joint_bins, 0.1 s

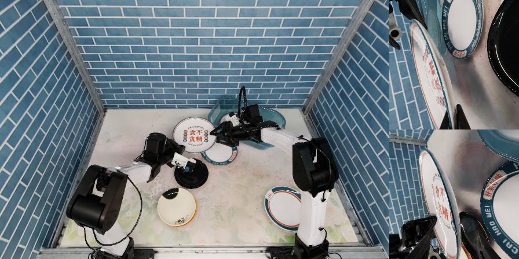R joints 18 120 87 -17 -48 44, 451 -35 133, 19 84 -51, -4 -51 -86, 55. L joints -18 96 45 20 19 101, 405 112 116, 66 -56 -50, -37 33 -87, 5. Camera -127 67 878, 64 -1 -77, -1 -100 0

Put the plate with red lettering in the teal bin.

128 128 128 128 128 128 155 128 128 128 128 128 128 0
